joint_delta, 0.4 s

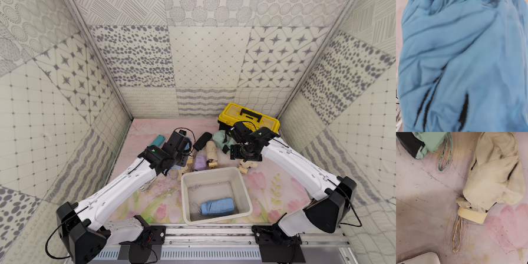R joints 34 93 89 -75 19 39, 302 -170 192, 31 -16 -94, -15 -98 12, 87. L joints -37 77 71 -51 -18 -14, 300 145 206, 57 -8 -81, -28 -96 -10, 53. Camera -44 59 800, 63 0 -77, 0 -100 1

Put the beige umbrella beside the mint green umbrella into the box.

R428563448615569614503 L500500500500500500459
